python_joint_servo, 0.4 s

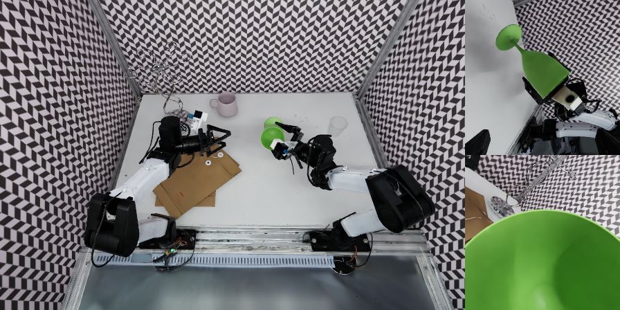R joints 25 81 25 55 -26 -51, 326 -75 204, 64 77 -3, 50 -39 77, 77. L joints -12 66 37 12 59 -58, 277 99 241, 29 -94 -16, -22 -23 95, 93. Camera -197 48 895, 53 3 -85, 2 -100 -2
right.servo_j([0.429, 1.408, 0.437, 0.956, -0.451, -0.893])
right.gripper.move(0.077)
left.servo_j([-0.214, 1.160, 0.651, 0.209, 1.026, -1.011])
left.gripper.move(0.093)

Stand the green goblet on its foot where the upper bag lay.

right.servo_j([0.501, 1.060, 0.307, 0.513, -0.113, -0.380])
right.gripper.move(0.060)
left.servo_j([-0.203, 1.142, 0.645, 0.174, 1.036, -1.000])
left.gripper.move(0.094)
